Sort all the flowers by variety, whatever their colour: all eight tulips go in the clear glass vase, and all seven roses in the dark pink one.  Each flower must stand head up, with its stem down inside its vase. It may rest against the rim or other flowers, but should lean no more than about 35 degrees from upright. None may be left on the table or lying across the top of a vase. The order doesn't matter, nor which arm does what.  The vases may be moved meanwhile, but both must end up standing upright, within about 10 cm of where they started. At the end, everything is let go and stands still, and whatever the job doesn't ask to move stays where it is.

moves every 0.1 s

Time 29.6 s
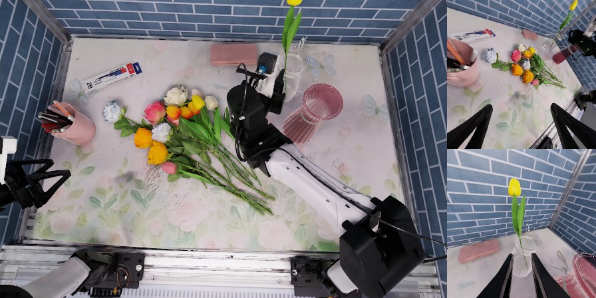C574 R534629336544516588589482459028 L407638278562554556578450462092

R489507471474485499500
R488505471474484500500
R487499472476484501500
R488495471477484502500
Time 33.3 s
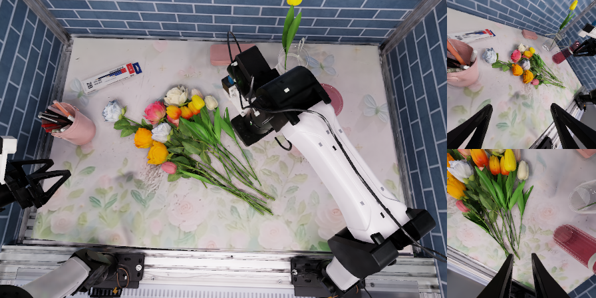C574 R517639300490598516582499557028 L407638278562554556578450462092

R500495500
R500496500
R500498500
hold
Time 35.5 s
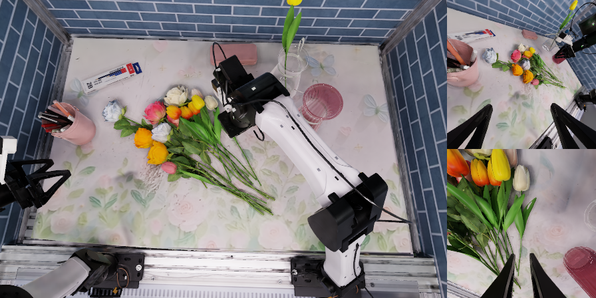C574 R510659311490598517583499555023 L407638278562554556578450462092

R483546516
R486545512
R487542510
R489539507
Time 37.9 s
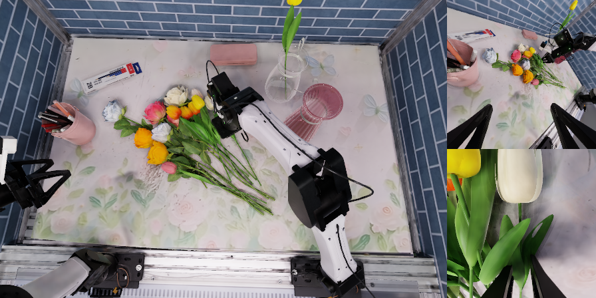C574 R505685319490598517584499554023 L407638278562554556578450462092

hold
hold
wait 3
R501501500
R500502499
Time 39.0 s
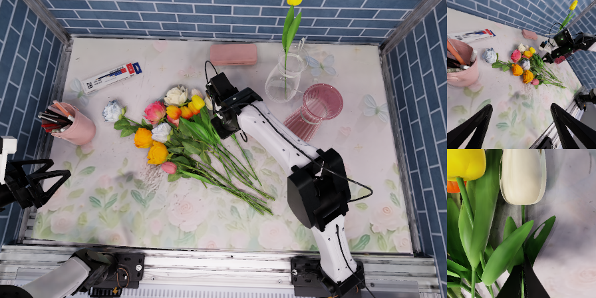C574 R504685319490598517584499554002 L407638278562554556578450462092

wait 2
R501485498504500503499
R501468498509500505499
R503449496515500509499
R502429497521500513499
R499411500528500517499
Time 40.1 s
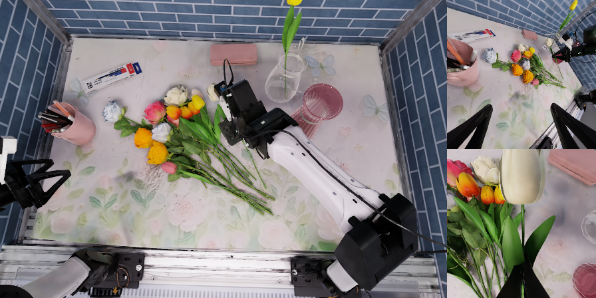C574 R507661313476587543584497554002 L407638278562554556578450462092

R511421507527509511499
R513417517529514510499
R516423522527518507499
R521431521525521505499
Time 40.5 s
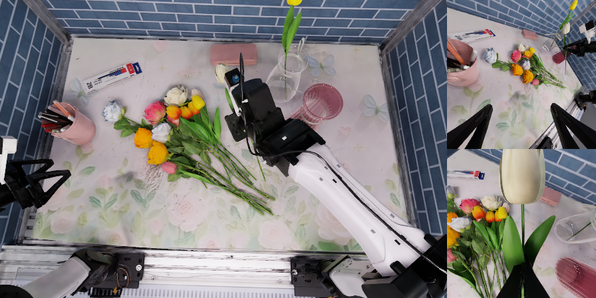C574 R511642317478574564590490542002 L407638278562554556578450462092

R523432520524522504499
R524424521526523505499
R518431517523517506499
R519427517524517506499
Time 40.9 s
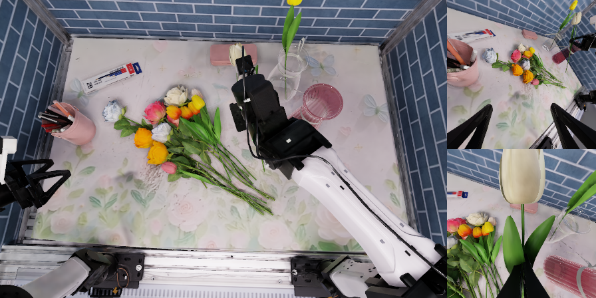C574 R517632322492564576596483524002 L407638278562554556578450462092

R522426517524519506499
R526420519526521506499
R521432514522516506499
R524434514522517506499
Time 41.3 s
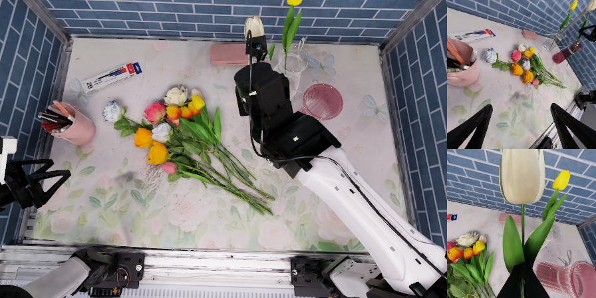C574 R522619327504551586598480507002 L407638278562554556578450462092

R529434516523519505499
R535426520526522505499
R538424525528523506499
R542430527527524505499
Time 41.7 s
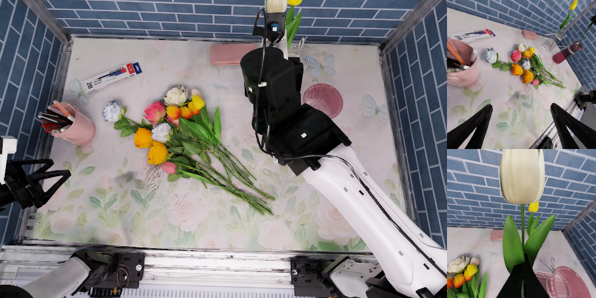C574 R528604332518534592598483487002 L407638278562554556578450462092

R547436529525525503499
R548438529524524502499
R549437528525524502499
R550436526525524503499
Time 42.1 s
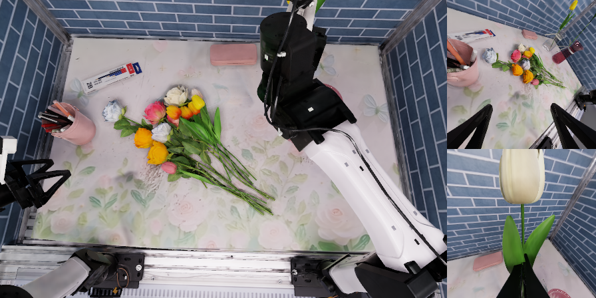C574 R540591343538517591592487463002 L407638278562554556578450462092

R547443524524521503499
R541451521521518502499
R535460516517515502499
R526466510514511502500
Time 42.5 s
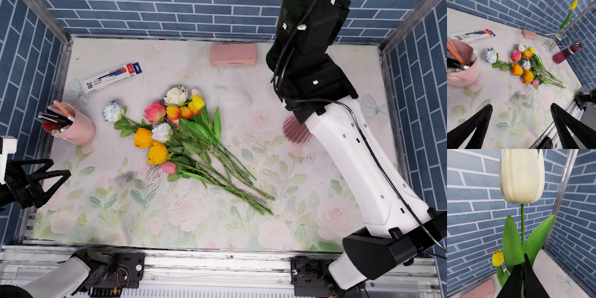C574 R551582352553504585585494447002 L407638278562554556578450462092

R521473507511507502499
R519479506509505502500
R518481507508505502499
R517484507508504501500
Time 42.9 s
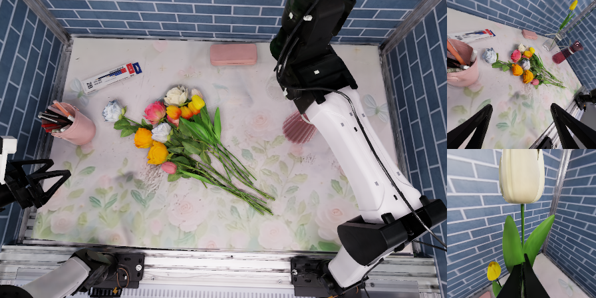C574 R554581356556500583583497444002 L407638278562554556578450462092

R514485505507503501500
R513485503507503501500
R512484503507502501500
R512483504507502502500
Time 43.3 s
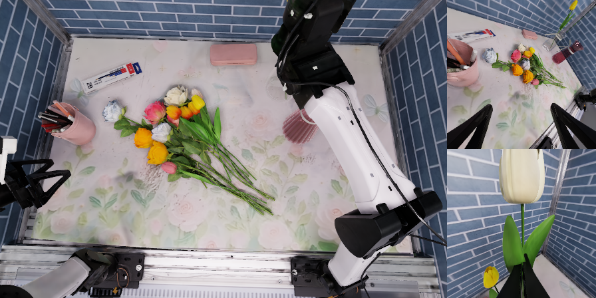C574 R556582358558499582582497442002 L407638278562554556578450462092

R512482503507502502500
R511481500506502502500
R509482498506501501500
R508482497506501501500
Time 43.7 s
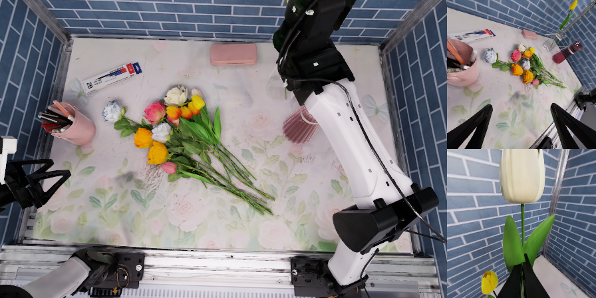C574 R557582360559498581581498441002 L407638278562554556578450462092

R508483496505501501500
R508484496505501501500
R508484496505501501500
R507485496505501501499
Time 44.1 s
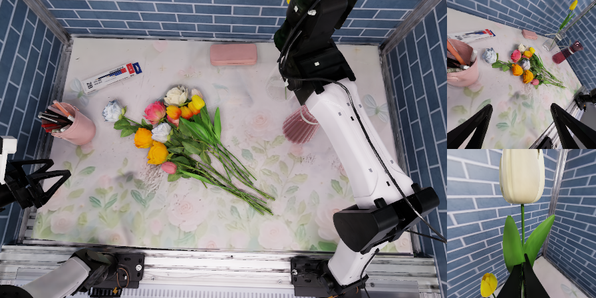C574 R558581360559497581581499441002 L407638278562554556578450462092

R505487496504500501499
R503489496
R501491496
R501493496
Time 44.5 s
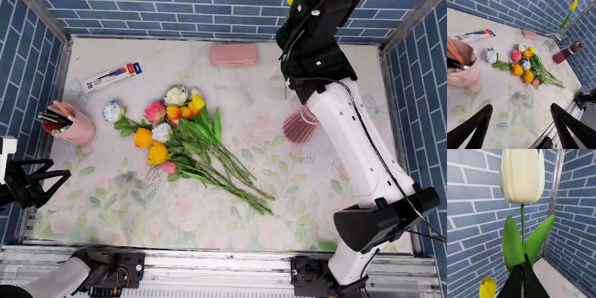C574 R559580360560496580580500440002 L407638278562554556578450462092

R502493496
R502493496
R501494496
R501496497
hold
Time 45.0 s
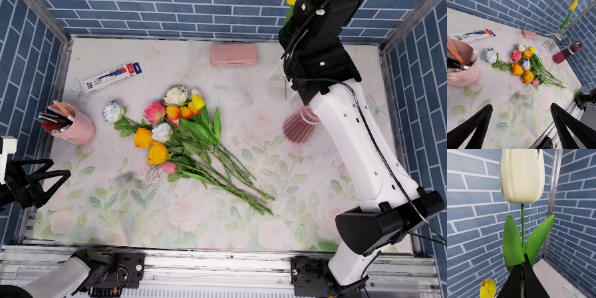C574 R559577358560494580580502440002 L407638278562554556578450462092

R499503501
R499505502
R499505502
R499505502
R499505502
R499505502
R499505502
R499505502
R499504502
R499504502
R499504502
R499512502
R499521502
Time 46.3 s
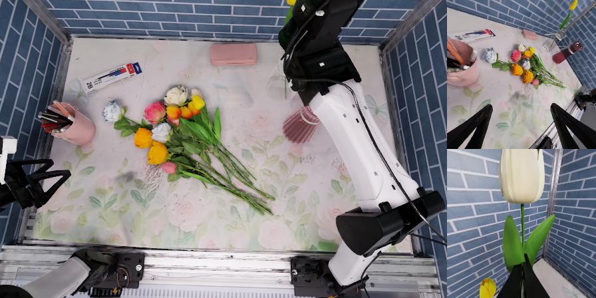C574 R559580359560496580580500440002 L407638278562554556578450462092

R498532501
R499530499
R499523496505500503499
R499515493508500504499
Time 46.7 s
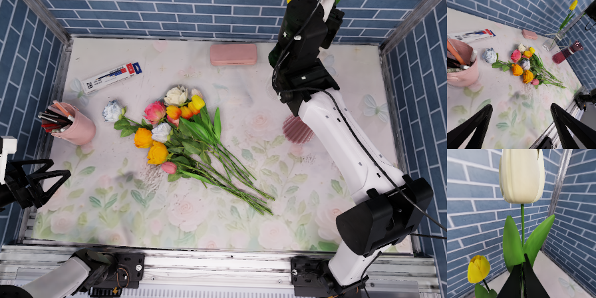C574 R558598360559500580580492441002 L407638278562554556578450462092

R498511492510500505499
R497512492510500505499
R496514493510500505499
R495516494510501505499
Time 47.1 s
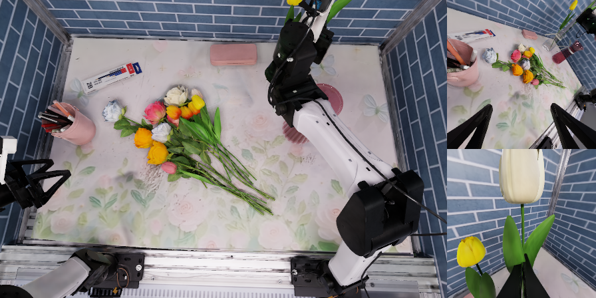C574 R558609359559500580580493441002 L407638278562554556578450462092

R493520495509501504499
R491525496508500504499
R489534497506500503499
R488542499504501502499
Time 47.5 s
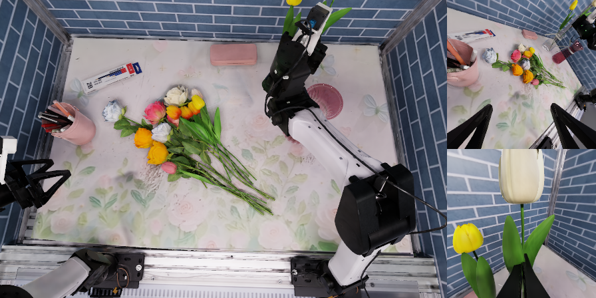C574 R558616358559496581581498441002 L407638278562554556578450462092

R488541500503501502499
R490536499503501502499
R492523498503501502499
R494515498504501502499
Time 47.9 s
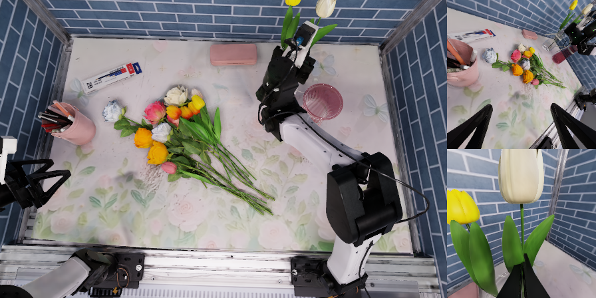C574 R556626358559496581581498441002 L407638278562554556578450462092

R494509498503501502527
R494508498502501502527
R494509498501501501519
R494510499
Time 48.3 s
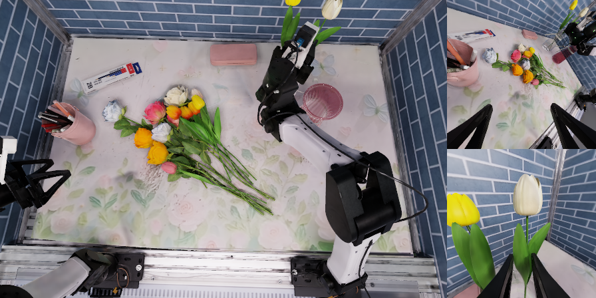C574 R556626358559495581581500441028 L407638278562554556578450462092

R494510499
R494511499
R487508487
R481503475
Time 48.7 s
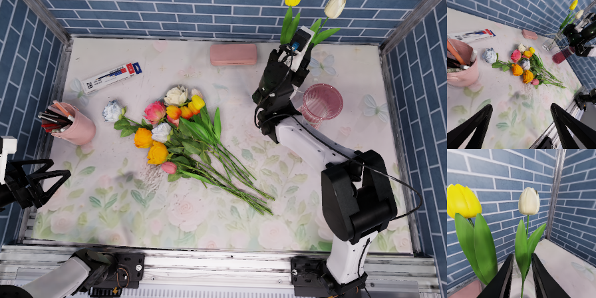C574 R553630356559496581581499441028 L407638278562554556578450462092

R476496465
R482485470
R485473469501500503500
R488470467498498504500
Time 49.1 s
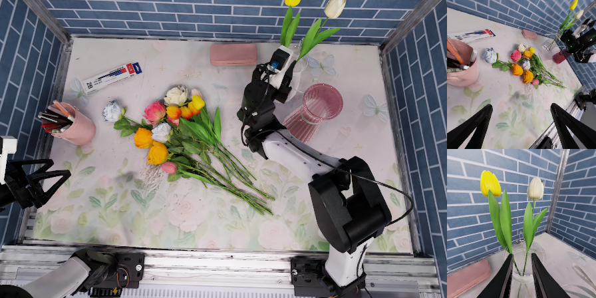C574 R544633348557499582582496443028 L407638278562554556578450462092

R486473463494496504500
R481480462488493503500
R478490464483490502500
R481500467478488501500
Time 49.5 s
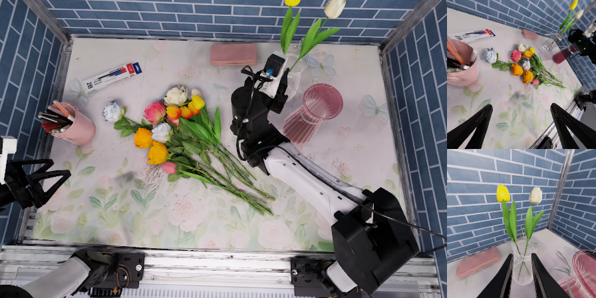C574 R536628337550509586587494451028 L407638278562554556578450462092

R484507470475487500500
R484508471473486500500
R482504472474485501500
R481499471475484503500
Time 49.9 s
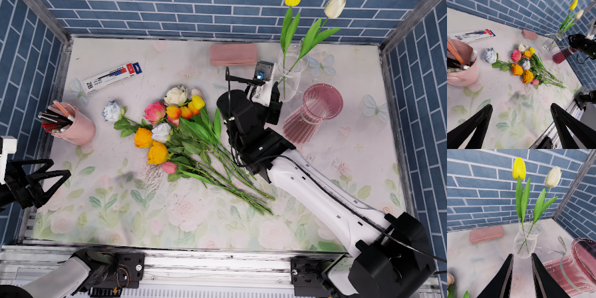C574 R530632330540528587592483464028 L407638278562554556578450462092

R482497470475484503500
R483496469475485503500
R483496469475485503500
R484496468474485503500
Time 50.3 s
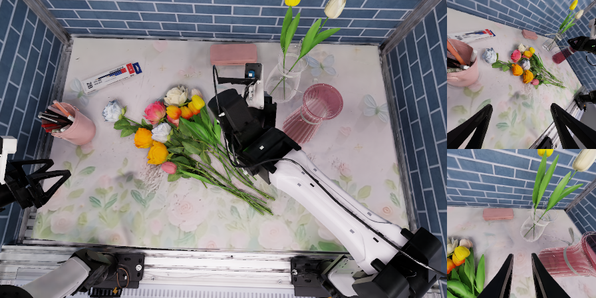C574 R523635323524552582596479485028 L407638278562554556578450462092

R484496467474484503500
R485496467474484503500
R484500466474484502500
R484503466473484501500
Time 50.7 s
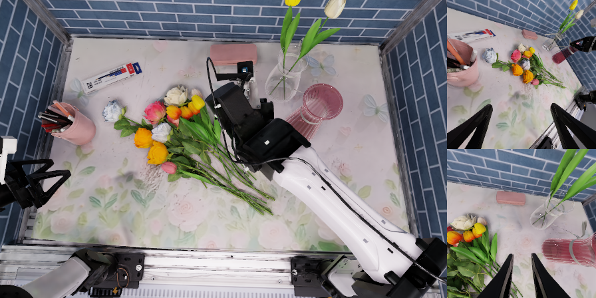C574 R517633315511570571598482503028 L407638278562554556578450462092

R483507467472483500500
R484510467471482499500
R485511465471482499500
R492507471479486499500
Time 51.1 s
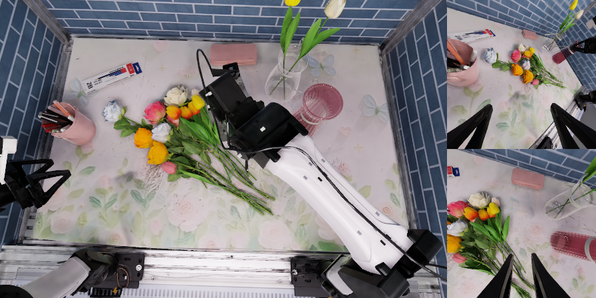C574 R510636309500585553597487521028 L407638278562554556578450462092

R494505473480487499500
R495503474482488499500
R492500478482488500500
R497500481486491499500
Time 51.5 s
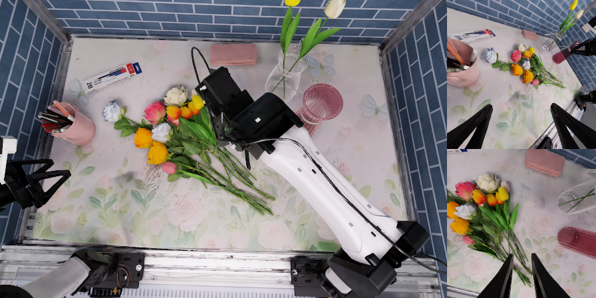C574 R507637304494592540594492532028 L407638278562554556578450462092

R499500482488492499500
R500500483489493499500
R498498484489492500500
R497497486489492500500
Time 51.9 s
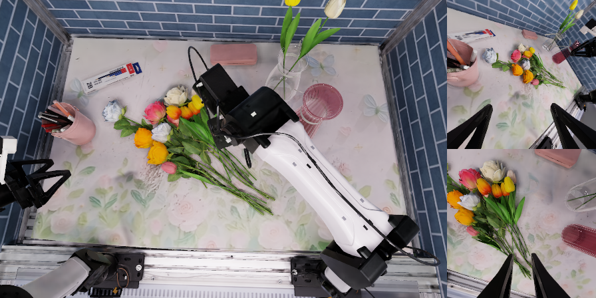C574 R505638301492595531592495538028 L407638278562554556578450462092

R498498485489492500500
R499498485489493499500
R502498487492495499500
R503497490494496499500
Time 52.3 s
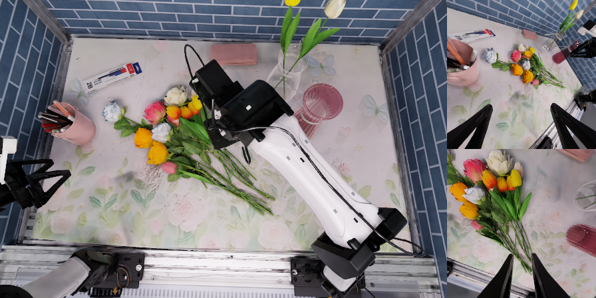C574 R503639299491597524591498542028 L407638278562554556578450462092

R505496491495497499500
R505496492496498500500
R504496494497498500500
R504496494497498500500
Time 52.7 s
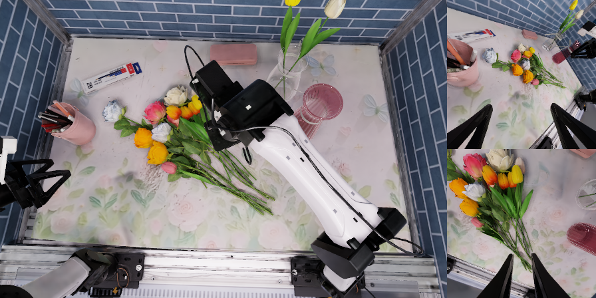C574 R503639298491597522590499543028 L407638278562554556578450462092

R504496495
R502495497
R501496499
R501498500
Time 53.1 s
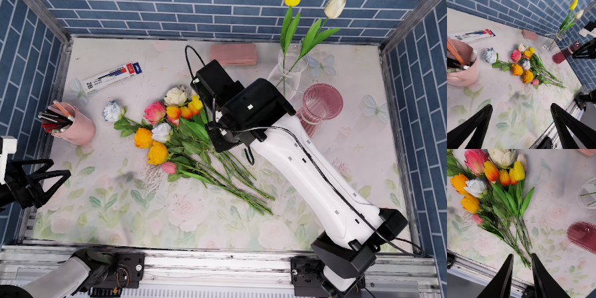C574 R504638297491597520589499545028 L407638278562554556578450462092

hold
hold
hold
R494508512503500501516
R488516523504499502516
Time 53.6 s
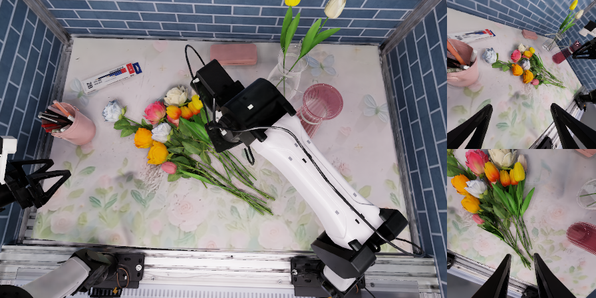C574 R503638297490597521589499545039 L407638278562554556578450462092

R482525533506498504508
R485524529504498503500
R484523532506498504500
R482522533507497504500
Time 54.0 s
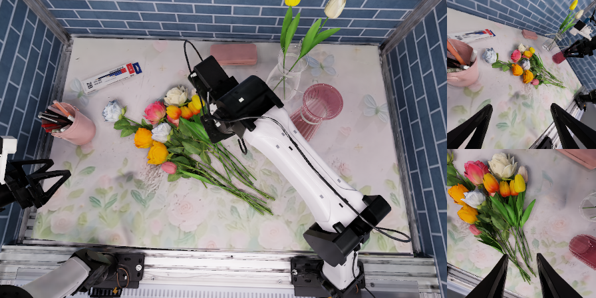C574 R499644305487596525588500547044 L407638278562554556578450462092

R479525538508497505500
R483522531506498503500
R483521533507498504500
R481517536509498505500
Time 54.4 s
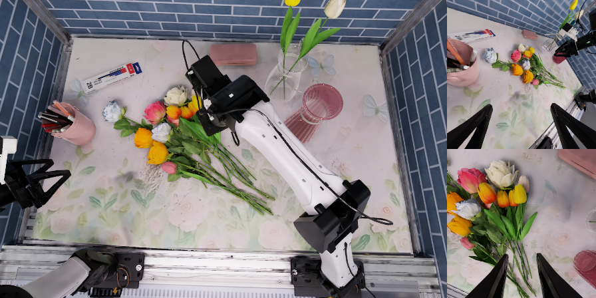C574 R496653313485595528587499549044 L407638278562554556578450462092

R477517542510498507500
R481513535508498506500
R482517534508498505500
R482518534508498505500
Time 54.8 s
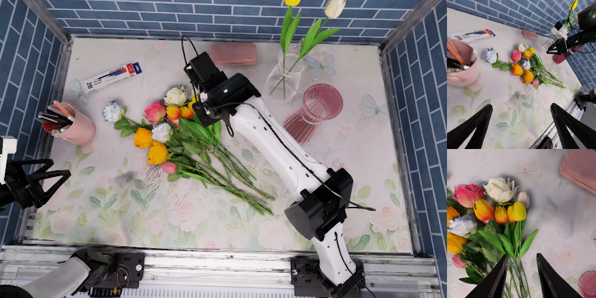C574 R491659322482592533586499551044 L407638278562554556578450462092

R478521539509497506500
R483516532508498505500
R485521526506499504500
R487521522504500503500
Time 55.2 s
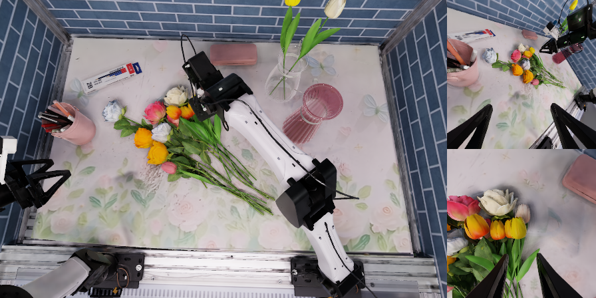C574 R487665330479590537585498552044 L407638278562554556578450462092

R486522521504500503500
R490518517503500503500
R493516513
R493512513503500502500
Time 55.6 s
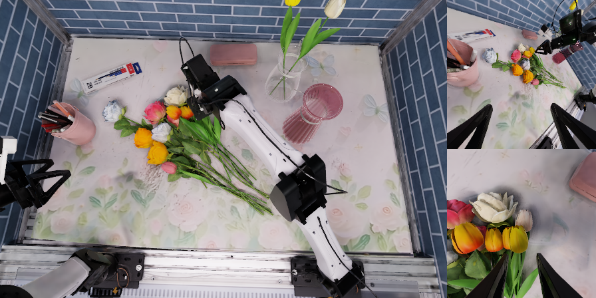C574 R485671333478590538585498553044 L407638278562554556578450462092

R493511513503500502500
R493513512
R494512511
R495509511
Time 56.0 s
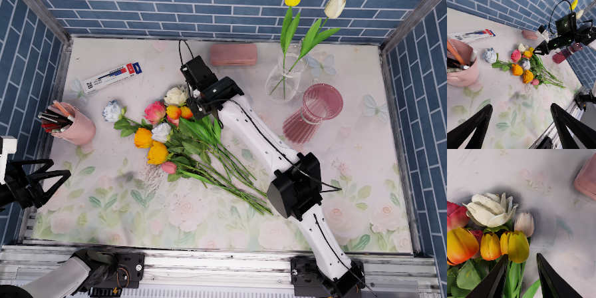C574 R484674335478590538585498553044 L407638278562554556578450462092

R495507511502501502500
R495507510502501502500
R494507507
R495509502
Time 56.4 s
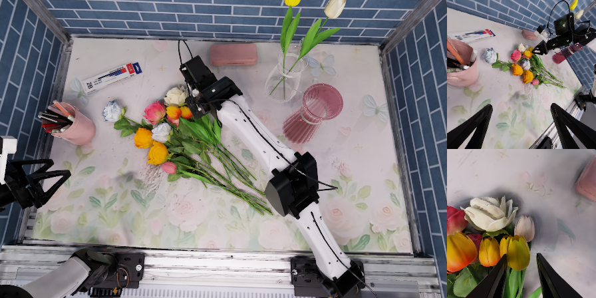C574 R483675336477589539585498553044 L407638278562554556578450462092

R495508502
R496508502
R497506502
R497506502
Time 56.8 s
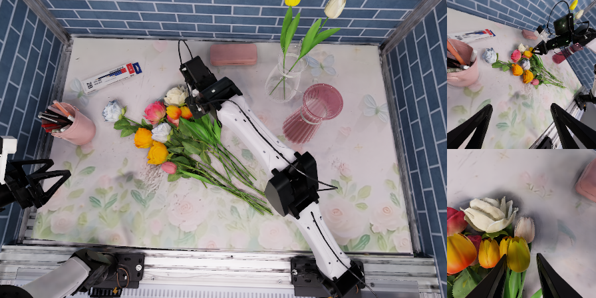C574 R483676336477589540585498553044 L407638278562554556578450462092

R497506501
R498507501
R498506501
R499504501
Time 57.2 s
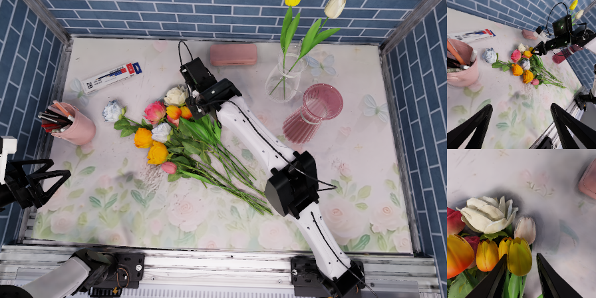C574 R483677337477589540585499553044 L407638278562554556578450462092

hold
hold
hold
hold
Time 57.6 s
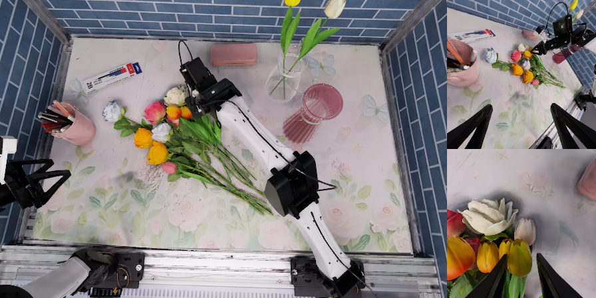C574 R482677337476588540585499552044 L407638278562554556578450462092

hold
R500501499500500500495
R500501499500500500495
R501485499504500502494
R502469499508500505494
